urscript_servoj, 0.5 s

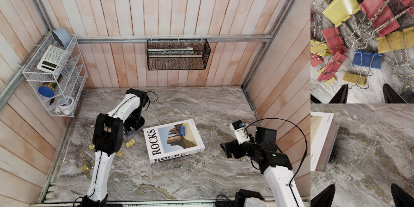R joints -12 47 38 -41 -21 -24, 248 -296 149, 65 23 -72, 33 -94 -1, 88. L joints -21 134 117 -87 -8 -59, 380 181 55, -17 22 -96, 57 -77 -28, 52. Camera -118 60 886, 64 -1 -77, -3 -100 -1
servoj([-0.2172, 0.8199, 0.6547, -0.7120, -0.3691, -0.4270]) # right
rq_move(1) # right
servoj([-0.3662, 2.3472, 2.0502, -1.5177, -0.1423, -1.0286]) # left
rq_move(106) # left

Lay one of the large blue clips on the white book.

servoj([-0.3601, 2.3504, 2.0193, -1.4948, -0.1530, -1.0096]) # left
rq_move(104) # left
